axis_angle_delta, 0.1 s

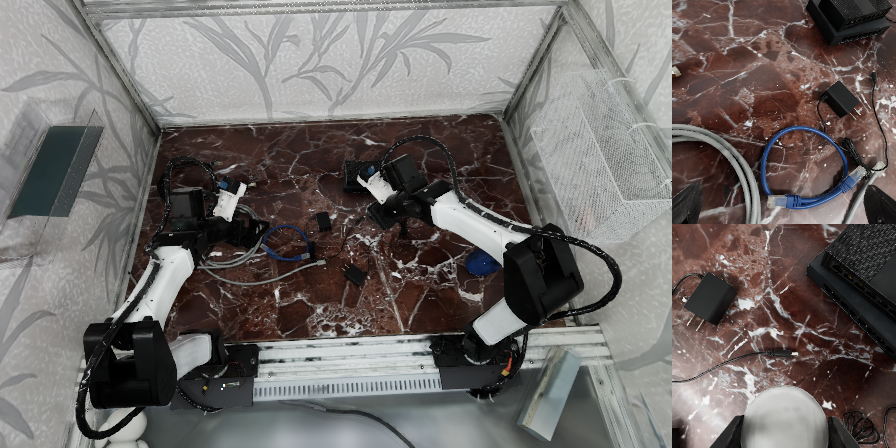R 332 -96 112, 40 35 -85, 65 -76 0, 46. L 307 217 135, 56 -52 -65, -50 -83 24, 92. Camera -144 20 939, 47 -1 -88, -4 -100 -1

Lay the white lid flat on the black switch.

right position: 3.4 -0.1 1.1; rotation: 0.53 -0.73 -0.42 2.7; gripper: 4.0
left position: -1.8 2.3 -1.7; rotation: 0.13 0.58 0.80 7.7; gripper: 9.3
